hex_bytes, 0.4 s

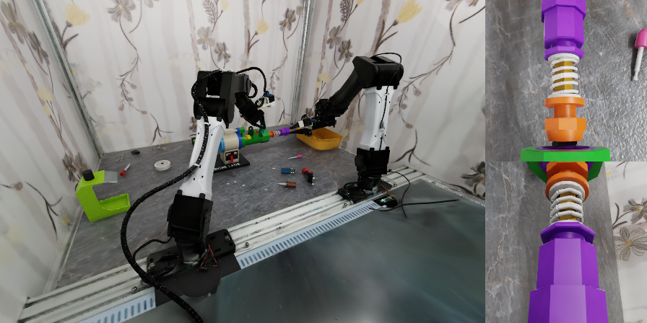R 234 326 907, -93 34 9, -25 -82 52, 16. L 88 282 838, 58 76 28, 41 3 -91, 17. Camera 430, 0 48 88, 100 0 0

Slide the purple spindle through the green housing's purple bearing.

82E80384787F8088A6FFF883818791800800800FFF
